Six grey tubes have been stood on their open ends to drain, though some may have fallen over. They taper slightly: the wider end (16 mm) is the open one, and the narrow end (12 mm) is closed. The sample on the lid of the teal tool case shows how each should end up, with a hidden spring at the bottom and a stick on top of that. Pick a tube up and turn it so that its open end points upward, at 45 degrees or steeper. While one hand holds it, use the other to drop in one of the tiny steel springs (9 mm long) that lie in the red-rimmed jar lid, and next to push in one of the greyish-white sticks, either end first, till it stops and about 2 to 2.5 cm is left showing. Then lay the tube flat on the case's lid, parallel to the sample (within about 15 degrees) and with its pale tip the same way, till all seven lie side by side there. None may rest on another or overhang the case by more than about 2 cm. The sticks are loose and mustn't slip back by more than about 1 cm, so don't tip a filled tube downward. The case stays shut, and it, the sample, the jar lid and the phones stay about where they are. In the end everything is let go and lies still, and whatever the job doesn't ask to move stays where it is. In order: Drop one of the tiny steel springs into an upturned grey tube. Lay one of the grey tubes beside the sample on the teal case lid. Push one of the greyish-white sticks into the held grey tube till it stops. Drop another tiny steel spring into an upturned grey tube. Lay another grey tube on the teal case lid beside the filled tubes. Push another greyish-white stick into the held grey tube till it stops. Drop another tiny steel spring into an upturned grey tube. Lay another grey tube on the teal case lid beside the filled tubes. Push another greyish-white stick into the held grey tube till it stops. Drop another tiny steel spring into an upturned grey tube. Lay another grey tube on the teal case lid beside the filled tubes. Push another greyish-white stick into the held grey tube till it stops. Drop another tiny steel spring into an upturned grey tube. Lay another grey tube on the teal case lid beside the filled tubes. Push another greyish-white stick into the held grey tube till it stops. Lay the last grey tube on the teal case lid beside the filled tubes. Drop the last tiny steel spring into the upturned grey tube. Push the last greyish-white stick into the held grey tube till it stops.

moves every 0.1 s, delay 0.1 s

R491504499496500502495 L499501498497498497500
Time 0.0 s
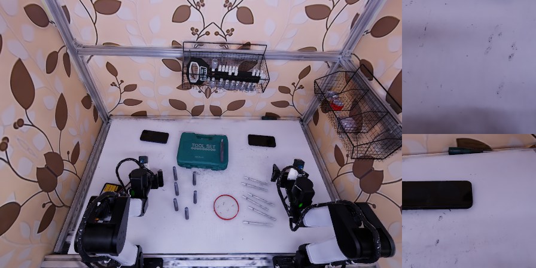C551 R599702372509524597599504490093 L446715370500553585600495504093

R482508497492499504495 L499501496494496493500
R470512495486499506487 L499501493491494489494
R465511494483500508490 L498496493489492485494
R474509495486502506495 L498493496492492487500
R476514490483503506491 L498495494490491486500
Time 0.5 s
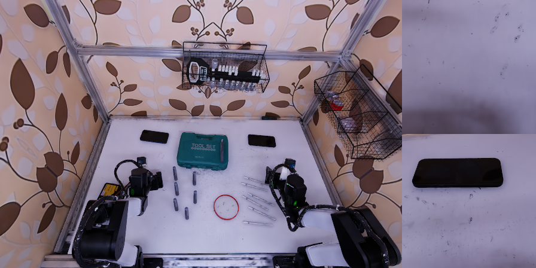C551 R588705371502536593600508495080 L446716368500560580599487510088

R475519486479504506491 L499499490488491485500
R477513488483504505494 L498498492489492486500
R475508486483504506490 L498495491490492486493
R474509482482505506490 L500495490489491485493
R477506483484504505495 L500494491490492486495
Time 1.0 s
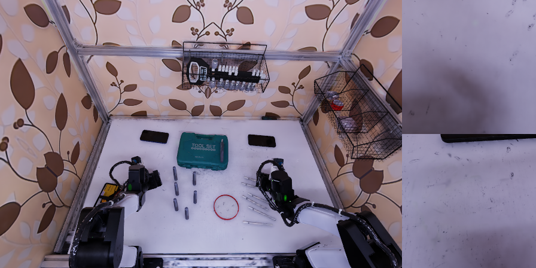C551 R576710366497555583599514494064 L445717364502570571594474522084

R475504482483504505490 L501493491489492486495
R475505479482505504491 L501493489489491485500
R476503480484504504495 L501493489490492487500
R474504477483504503490 L501492488489491486500
R475508474480505503490 L502492487489491486500
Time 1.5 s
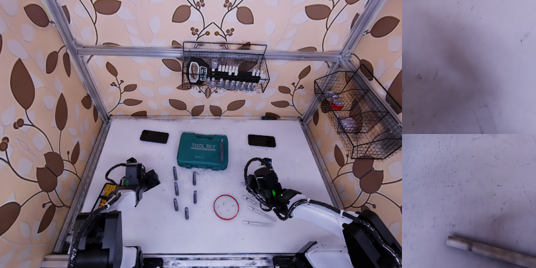C551 R562710360492570571598520492050 L445717360507578562586464536078

R475507475481504502495 L502491489490492486500
R474504473481504503491 L503491487489492486492
R473504470480504503491 L503491487489491486492
R473503470481503503494 L503490487489491487500
R471502469481503503492 L504490487489491486500
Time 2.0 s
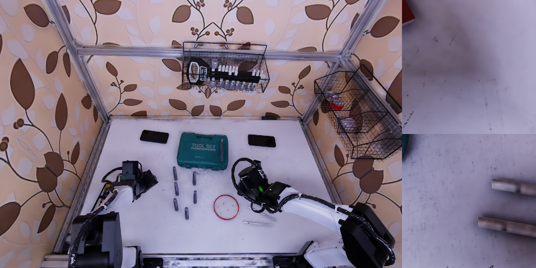C551 R550711351489582556597522486035 L446716356514584552576457549071

R472501467480503502492 L504490486489491486500
R471501468480503502500 L504490486489491486500
R470499467480503502500 L505490485489491486493
R471499465480504502500 L505490485488491486493
R471498464480503501500 L505489485488491486495
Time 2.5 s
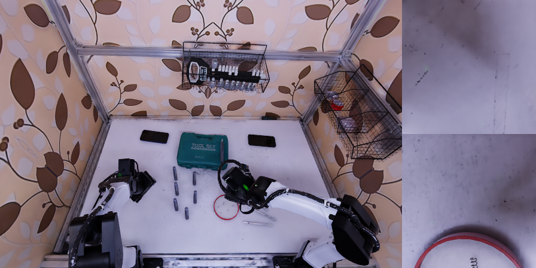C551 R535710341484591537595524481027 L447715351522588542563454562066

R471498463480503501500 L506489484487491485495
R472497463480503501500 L507490482486490484500
R479498469483503500500 L507492484487491486500
R490499478488503498500 L508492482485490485500
R500501487492503497500 L509491480483489483500
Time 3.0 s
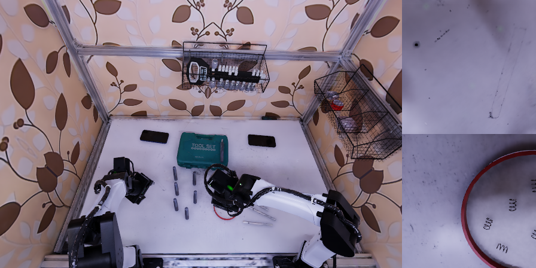C551 R522708330480596519594524476027 L448713346531589534549455574060

R505501492495502497500 L510490478481488481492
R504501494497501497500 L511490476480487480492
R503500496498501497500 L512489475480487479492
R503500497498500497500 L513488475480487479500
R502500497 L514486476479487479500
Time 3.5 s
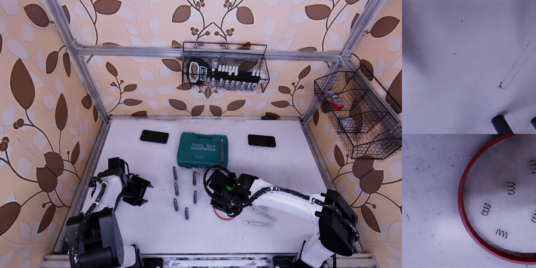C551 R522708328481597515594522472027 L450711340544587524529461587051

R501500498 L515485476479487478500
L515484477479486478500
L514483476479486479500
L512485482483490483500
L512485484484491484500
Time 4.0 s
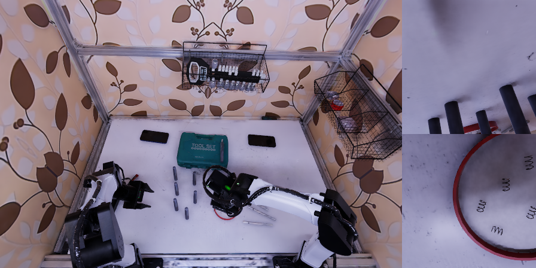C551 R523708327483598514594520472027 L454708334559580515509476597050

L511485485485491485500
L511485485485491485500
L509486487487492487500
L509486487487492487500
L509486487487492487500
